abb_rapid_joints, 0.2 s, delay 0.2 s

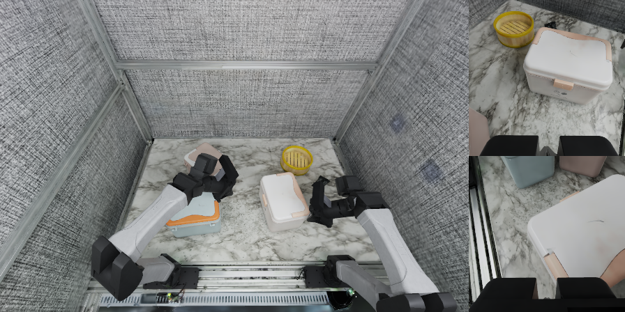R joints 1 57 54 -72 -40 -62, 164 -223 166, 19 64 -75, 94 -34 -5, 0. L joints -31 75 67 -38 27 23, 253 79 210, 29 -71 -64, -91 -40 4, 0. Camera -121 66 900, 63 -1 -77, -1 -100 0
T_ROB_R: MoveAbsJ [1.3,57.2,53.9,-71.5,-39.6,-62.4], vmax, fine, tool0;
T_ROB_R: g_MoveTo 0.0;
T_ROB_L: MoveAbsJ [-31.1,74.9,67.0,-38.3,27.4,23.0], vmax, fine, tool0;
T_ROB_L: g_MoveTo 0.0;

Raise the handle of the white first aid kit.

T_ROB_R: MoveAbsJ [2.4,56.6,49.3,-66.5,-38.5,-63.0], vmax, fine, tool0;
T_ROB_L: MoveAbsJ [-19.6,67.9,63.0,-46.9,30.2,29.4], vmax, fine, tool0;
